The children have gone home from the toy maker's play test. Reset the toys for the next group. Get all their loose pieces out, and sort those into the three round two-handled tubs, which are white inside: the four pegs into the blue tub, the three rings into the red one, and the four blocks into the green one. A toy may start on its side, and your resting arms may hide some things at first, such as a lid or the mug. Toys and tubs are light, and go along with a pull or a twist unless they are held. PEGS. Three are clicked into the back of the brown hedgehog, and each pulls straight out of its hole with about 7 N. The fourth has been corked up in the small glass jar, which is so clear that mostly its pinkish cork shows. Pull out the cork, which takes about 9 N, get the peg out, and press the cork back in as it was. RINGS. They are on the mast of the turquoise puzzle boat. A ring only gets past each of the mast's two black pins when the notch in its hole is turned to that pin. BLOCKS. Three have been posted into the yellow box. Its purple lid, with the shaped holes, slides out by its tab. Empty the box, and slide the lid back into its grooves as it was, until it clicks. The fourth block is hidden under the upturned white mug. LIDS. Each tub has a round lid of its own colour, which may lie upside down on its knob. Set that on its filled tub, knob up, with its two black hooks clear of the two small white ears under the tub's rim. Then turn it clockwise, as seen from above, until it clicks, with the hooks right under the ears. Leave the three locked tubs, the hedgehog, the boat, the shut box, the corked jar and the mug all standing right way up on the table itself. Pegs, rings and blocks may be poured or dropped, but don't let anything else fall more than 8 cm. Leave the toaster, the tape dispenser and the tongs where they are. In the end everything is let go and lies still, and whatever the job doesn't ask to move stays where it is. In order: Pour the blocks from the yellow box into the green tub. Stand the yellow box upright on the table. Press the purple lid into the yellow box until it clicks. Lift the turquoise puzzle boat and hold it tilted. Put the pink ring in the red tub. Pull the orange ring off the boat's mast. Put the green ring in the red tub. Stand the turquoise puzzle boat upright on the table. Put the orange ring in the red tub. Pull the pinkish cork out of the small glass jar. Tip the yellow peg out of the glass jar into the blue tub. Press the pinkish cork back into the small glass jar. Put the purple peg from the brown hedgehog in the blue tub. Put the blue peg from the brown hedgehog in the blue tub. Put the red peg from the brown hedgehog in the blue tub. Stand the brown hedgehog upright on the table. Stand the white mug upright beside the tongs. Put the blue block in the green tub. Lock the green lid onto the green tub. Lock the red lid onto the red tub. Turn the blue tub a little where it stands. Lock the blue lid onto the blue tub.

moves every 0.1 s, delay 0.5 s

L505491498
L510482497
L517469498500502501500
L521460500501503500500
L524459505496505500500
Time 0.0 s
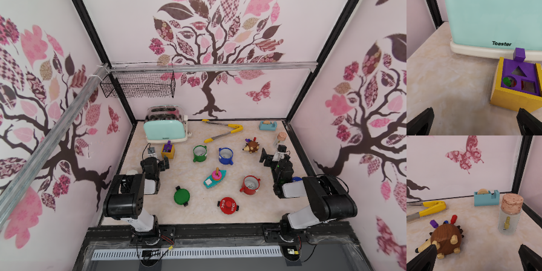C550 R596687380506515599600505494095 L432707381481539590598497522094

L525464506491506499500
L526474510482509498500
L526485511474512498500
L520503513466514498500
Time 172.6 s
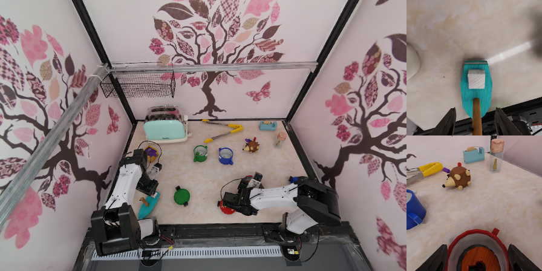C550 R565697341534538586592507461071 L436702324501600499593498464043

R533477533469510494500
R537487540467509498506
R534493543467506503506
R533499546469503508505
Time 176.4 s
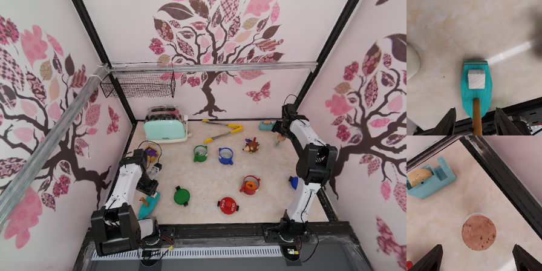C550 R622687412525586544583504445082 L436702324501600499593498464043

R500510497
R500509496
R500509495
R500510495
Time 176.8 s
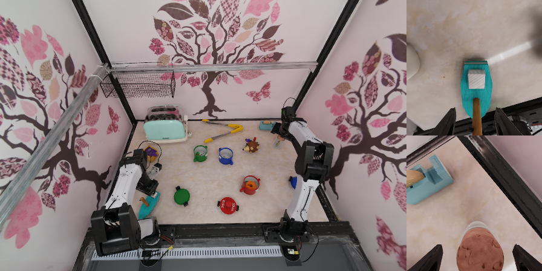C550 R624693415525586545583504445082 L436702324501600499593498464043

R500508495
R500505497
R500503498
hold
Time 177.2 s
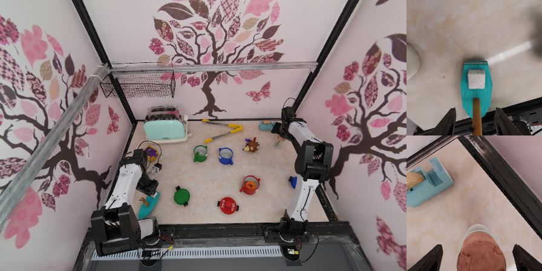C550 R624693415525585546583505445082 L436702324501600499593498464043

hold
hold
hold
R500500500501500500460
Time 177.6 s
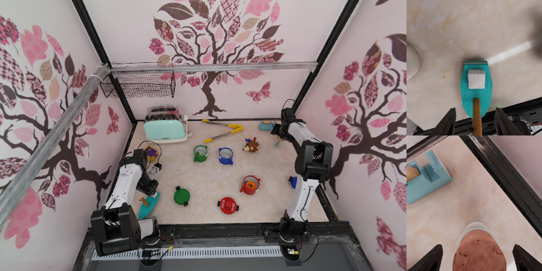C550 R624695414525586544584503445082 L436702324501600499593498464043

R500500501501500500460
R500499500500500500460
R500498500500500500460
R500498500500500500460
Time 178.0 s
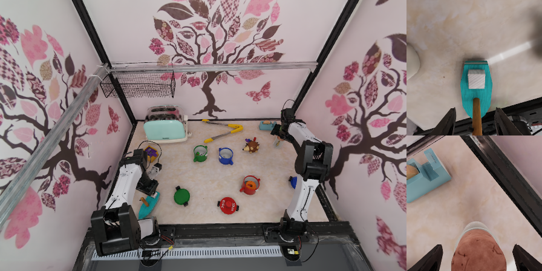C550 R624695414525586544584503445082 L436702324501600499593498464043

R500498500500500500460
R500498500
R500498500
R500498500
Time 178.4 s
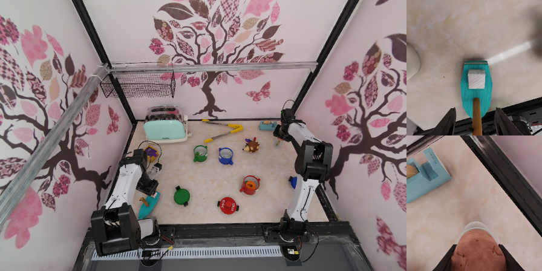C550 R624695414525586544584503445047 L436702324501600499593498464043

R500498500
R500498500
hold
R500498500
R500498500
hold
R500498501
R500498501
R500498501
R500498502
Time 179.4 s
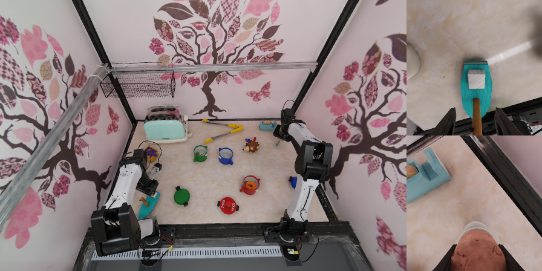C550 R624695414525586544584503446047 L436702324501600499593498464043

R500498502
R500489502 L509498507505498496500
R500479502 L519496515511497491500
R499467501502500501490 L532492525518497486500
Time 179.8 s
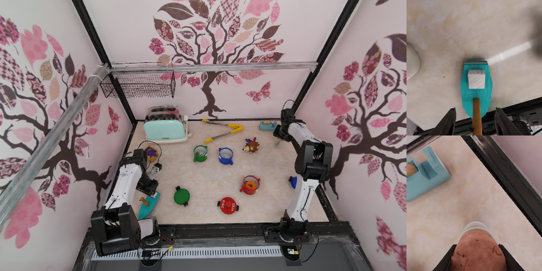C550 R624695414525587543584503445047 L436702324501600499593498464043

R497461498501500502490 L541491531523497482500
R484458485501502509490 L552491534525498478508
R472455473501504516490 L558491536526499474508
R458457457499506524490 L565489537526501470511
R449453449500508528490 L569486538526503468507
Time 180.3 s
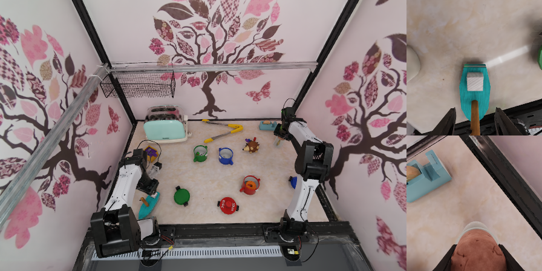C550 R624691415525586544584504446047 L439701327506600507594497466043

R442455444500510532490 L573483535525507465511
R437464441498510534490 L576479534525510464507
R434480437492511536490 L576476528523512464510
R435491436488512537490 L576473524522515465507
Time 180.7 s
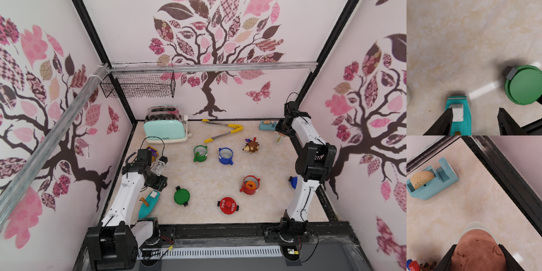C550 R620682410516590541582512443047 L454698337525591532592487463053

R435497436485513538490 L572472518520517466511
R434498435483514539490 L569473513517518467507
R435499435481516539490 L565475506515520469510
R435500436479516539490 L563473501515522470507
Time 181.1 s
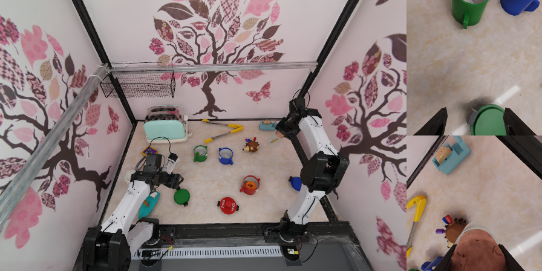C550 R605669394493591542569534437047 L476697344553572545582470451066

R436504436475517539490 L561473496514524472507
R437507437472517538490 L559474490514525473500
R440512440469517536490 L555475485514526475500
R443514443468517535490 L551477481513527476500
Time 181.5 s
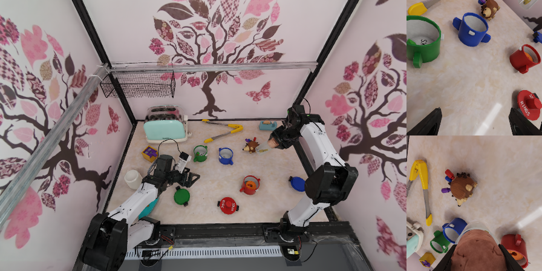C550 R590670376467589530546543423047 L497694347578548542562455435079

R451515452471514530490 L545479480513526479500
R458515460475512526490 L541479481513525480500
R469510472482508519490 L533478485514520483500
R476508479487505515490 L526481487513516486500
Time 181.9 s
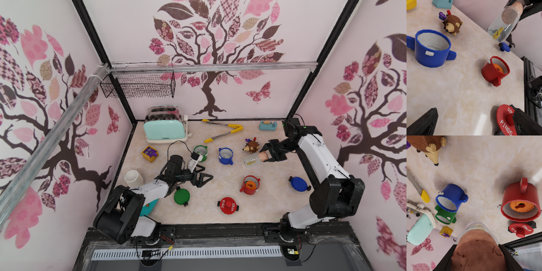C550 R574676357443581515519531407047 L515692346593526525535448422085

R484500487493503511490 L515484490510510490500
R488497490496502508490 L508487492508507493500
R491494491497501507490 L504491494505504495500
R492494490497500506490 L503495495504503497500
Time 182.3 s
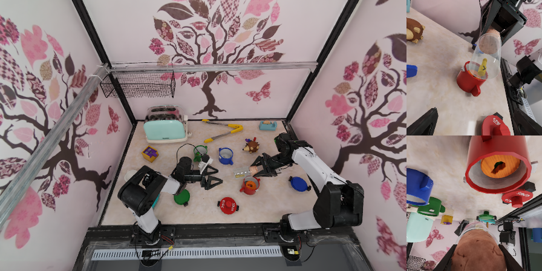C550 R563685343428569503503507400047 L527691341599510504509449414085

R492495489496499505490 L503497496503503497500
R493496489496499505490 L503498496502503498500
R494496490497499504490 L503498496502502498500
R496497492497500503490 L502498497
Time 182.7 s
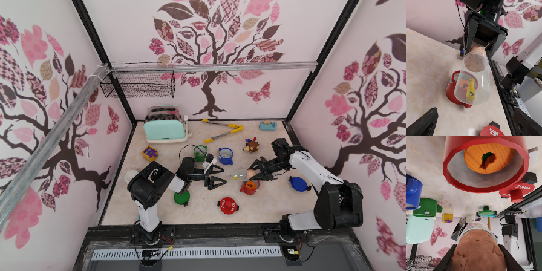C550 R560686343425566503499504400047 L530688340600504498500454411085

R498498495 L501499498
R499500497
L500502500
L500502500
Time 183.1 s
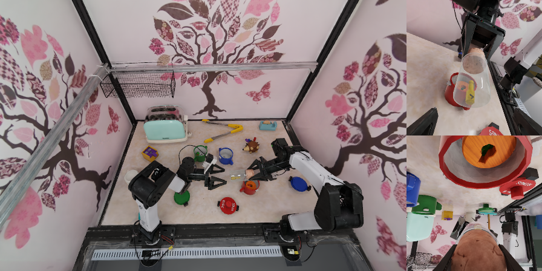C550 R559686341423563502500503400047 L531687339600502496498456410085

hold
hold
hold
hold
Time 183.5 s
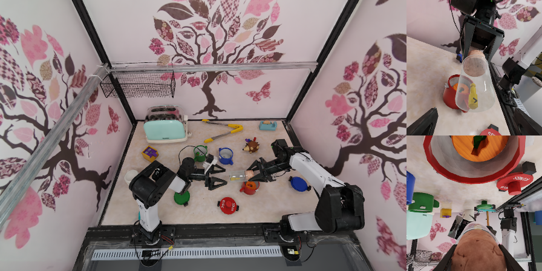C550 R558685340421562501500502400047 L531686339600501496496457410085

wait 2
L506501501500500503500
L513501502501499504500
L521499503501499505500
L525496504502498504500
L525497503502498503500
L525499503502498502500
L521501503
L518502503501499501500
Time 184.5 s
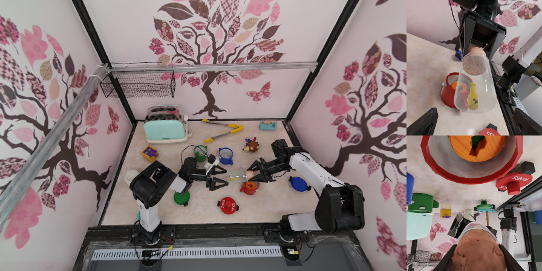C550 R558685340421562501500501400047 L535688338600504494496455411085

L510502504
L505499505
L502498505
L501498504
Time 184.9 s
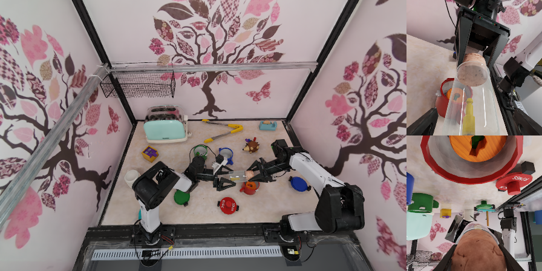C550 R558685340421562501500501400047 L543687337600506493496456410085

L501498504
L501497504
L501498503
L501498502
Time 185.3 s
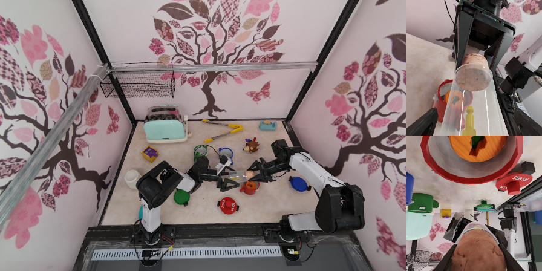C550 R558685340421562501500501400047 L545688337599507493497455411085

hold
hold
L500499501501500500460
L500499500501500500460
L500499500500500500460
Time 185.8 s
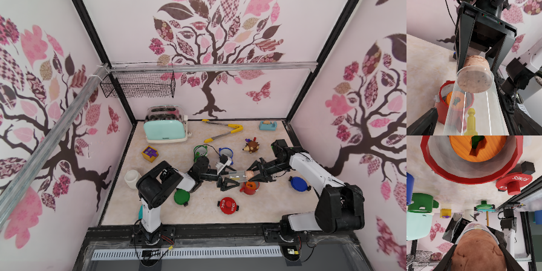C550 R558685340421562501500501400047 L546687337600507494497456410085

L500499500500500500460
L500499500500500500460
L500499500500500500460
hold
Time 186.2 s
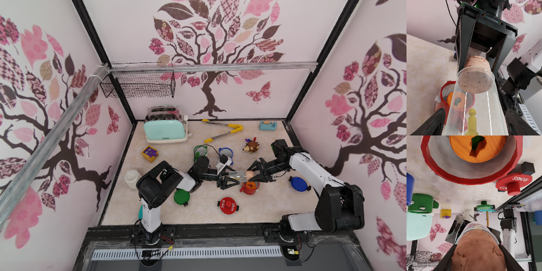C550 R559685340422562501500501400047 L546688338600507494498457410053

hold
hold
hold
R502501501500500499490 L499501500
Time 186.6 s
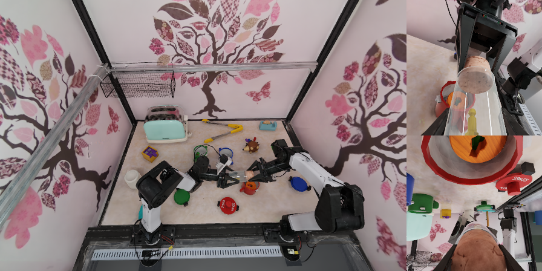C550 R559686340422562501500501400047 L546688338600507494498457410053

R504502501501501498490 L498502501499500500490
R506504502501501496490 L496504501498499501490
R509505503501502495490 L495506501
R512506503502502494490 L494508501497499502490
R515507504502502493490 L493509502497499502490
R518507503502501492490 L492511502497498503490
R521506503502501492490 L491512503496498503490
R524506503501501492490 L491512502496498503490
R526505503501502492490 L491512502496498503490
R525503502501500493490 L492509502497499502490
R520500501502499495490 L494505501
R515495500502497498490 L498500500500500499490
R513493499502497501490 L500497498501500498490
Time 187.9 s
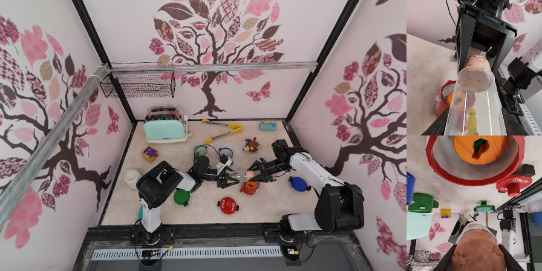C550 R560686340422562502500502400047 L546688338600508494498456410053

R513491499501498502490 L501495498502501498490
R512491498500498503490 L503493497503501497490
R510490497499499504490 L504491497503501496490
R508489497498499504490 L505489497504501496490
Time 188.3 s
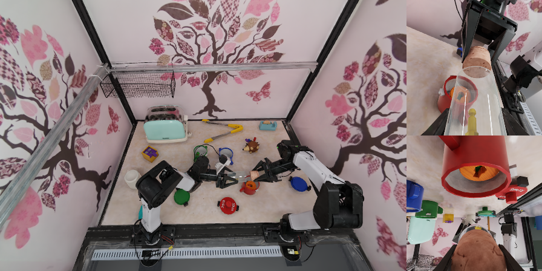C550 R566687341424565502499503400047 L544690338599510495501454411053

R505491498499500503490 L504489497504501496490
R503492499 L503489498504501496490
R501494499 L502489500504501496490
R502494500 L502489500504501496490
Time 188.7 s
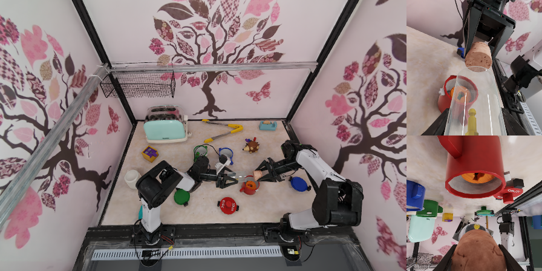C550 R570686341423564501500502400047 L544690339599510495501454411053

R502494501 L502489500504501496490
R502494501 L502490500504501496490
R502495501 L502490500503501496490
R501497500 L501492500503501497490
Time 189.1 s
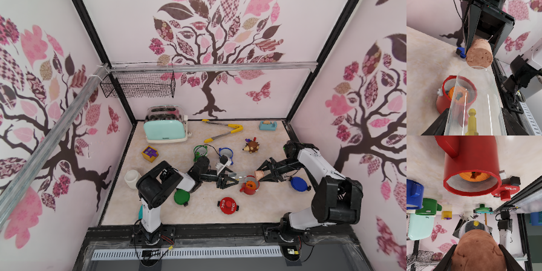C550 R571685340422563500501501400047 L545690338599510495500454411053

L501495499
L500498498
hold
hold
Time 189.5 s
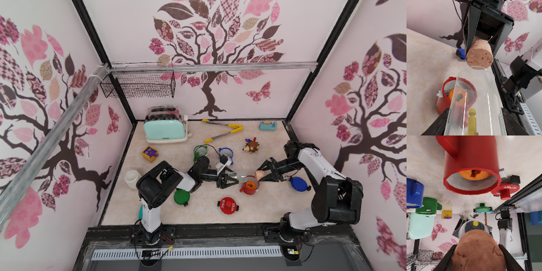C550 R571684340422562501500501400047 L545689338599509495499456410053

hold
hold
hold
hold
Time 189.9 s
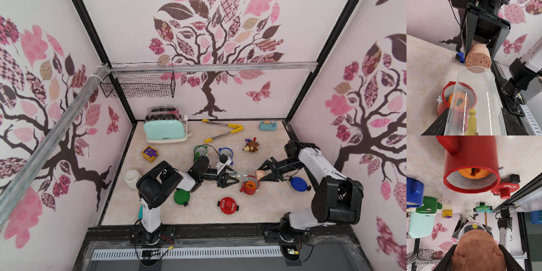C550 R571684340422562500500501400047 L546687338600507495499457410053

hold
L495500513499492500490
L490499525498483501490
L480497543497472500490
L472496555497463500490
L463495567497456498490
L458496573497452496490
L458502569498454494490
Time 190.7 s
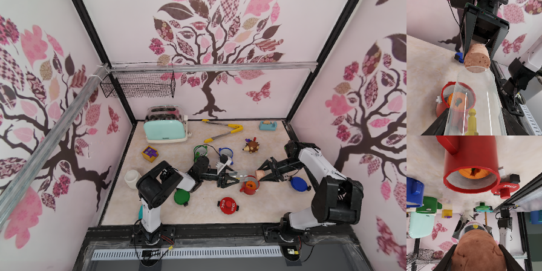C550 R571684340422562501500501400047 L546687339600507497500457410053

L460508565498457494490
L469520549499468495490
L476534536498477497490
L483532523499485498490
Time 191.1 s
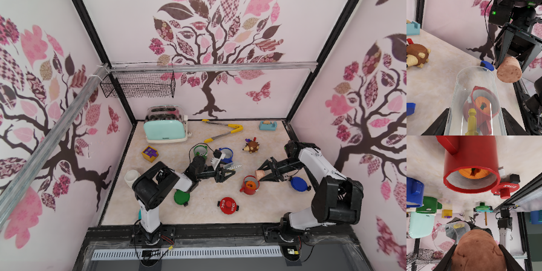C550 R571684340422562501500501400047 L538688355595508531531454417053

L487524514501490497490
L489509510502493497490
L490502507503494497490
L491500506502495498490
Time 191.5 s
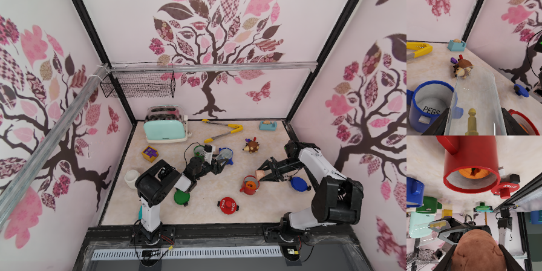C550 R571684340422562501500501400047 L531692371580506559554452431053

L491503506501496499490
L491506505499496500490
L491508505499496500490
L492508504499496501490
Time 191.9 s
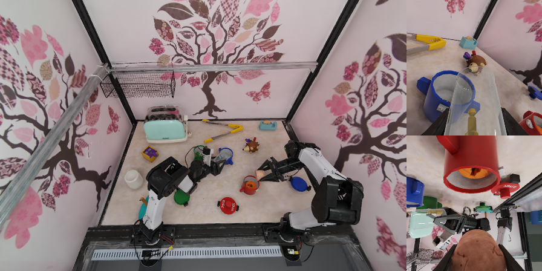C550 R571684340422562501500501400047 L530697373578505563557451434053

L494508502499497501490
L497504501
hold
hold
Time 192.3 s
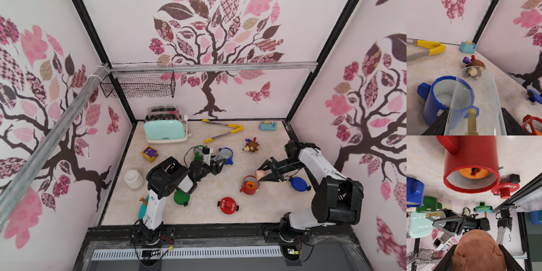C550 R571684340422562501500501400047 L529696374577502564557452434053

hold
hold
hold
L501499500498500502490
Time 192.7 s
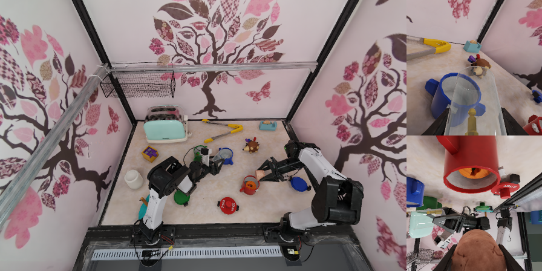C550 R571684340422562501500501400047 L527698374575504566559452436053

L501499501496500503490
L502498502493499505490
L503493502493499506490
L504486503493499506490
L505486503493499506490
L506489502492500507490
L506492501492500508490
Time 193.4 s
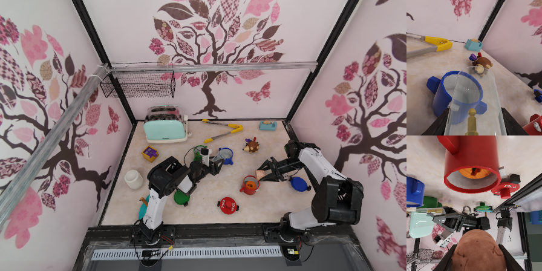C550 R571684340422562501500501400047 L527701374574509566561451438053

L506492500491500508490
L506491499492500508490
L506490499492500508490
L505489498492500508490
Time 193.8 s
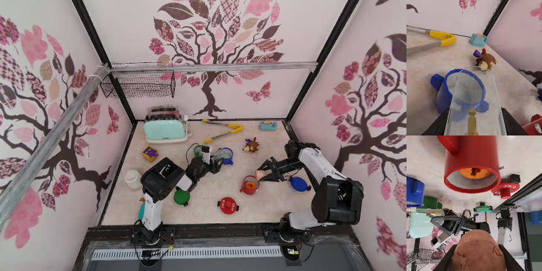C550 R571684340422562501500501400047 L527698376572517567565450443053

L506488498492500508490
L506488497492500508490
L506487496492501508490
L506487496491501508490
